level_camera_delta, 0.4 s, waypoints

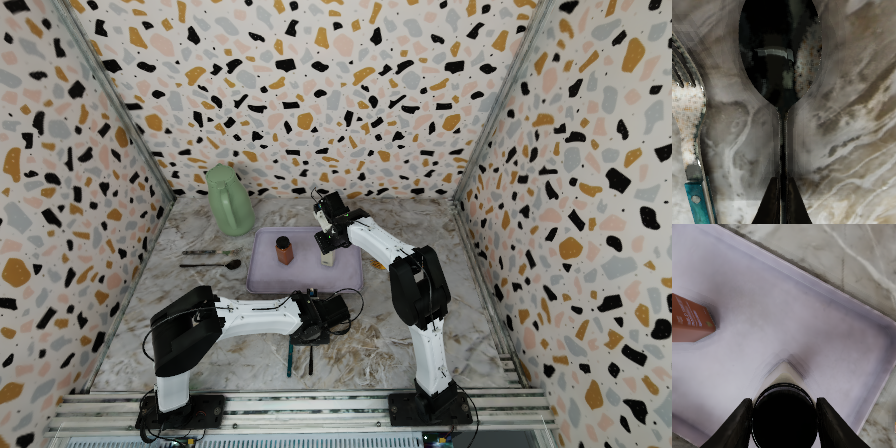R -12 781 572, -25 88 40, 86 2 51, 45. L -54 870 306, -1 98 21, 100 1 2, 7. Camera 886, 1 77 64, 100 -2 0

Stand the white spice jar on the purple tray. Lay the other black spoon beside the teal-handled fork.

R504461493500500500531 L502415501501500497514
